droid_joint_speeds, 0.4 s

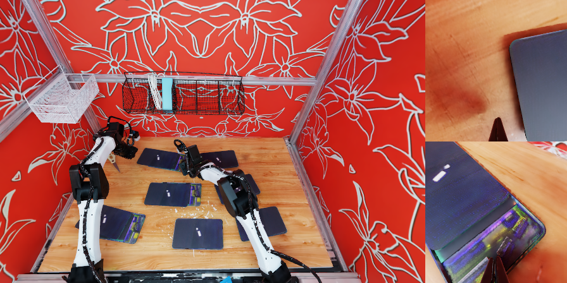R joints 33 143 108 -6 -5 -4, 536 57 19, 59 47 -66, 63 -78 0, 0. L joints 7 150 137 -58 11 26, 582 335 30, 37 -14 -92, -37 -93 0, 0. Camera -120 -68 860, 70 -2 -71, -1 -100 3

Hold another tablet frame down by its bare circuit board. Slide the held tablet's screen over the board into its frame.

[0.00, 0.01, -0.01, 0.03, 0.01, 0.00, 1.00, 0.00, 0.01, 0.00, 0.00, 0.00, 0.00, 1.00]
